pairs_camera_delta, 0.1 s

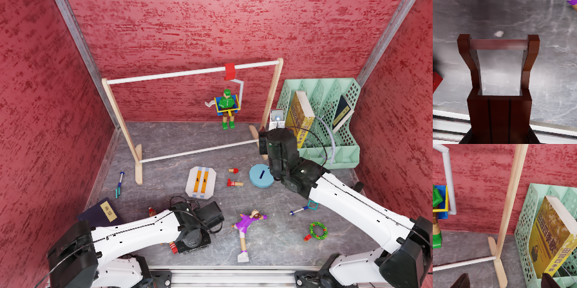R 188 -47 747, 10 -60 79, 99 -5 -16, 57. L -68 342 768, 5 62 79, 96 -24 13, 37. Camera 890, 2 -63 -77

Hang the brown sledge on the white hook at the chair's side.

R: position x=+0 y=+0 z=+0 rotation rx=+0.0 ry=+0.1 rz=+0.0 grip=-1 | L: position x=+13 y=-35 z=-4 rotation rx=-2.4 ry=+2.0 rz=-6.0 grip=-37
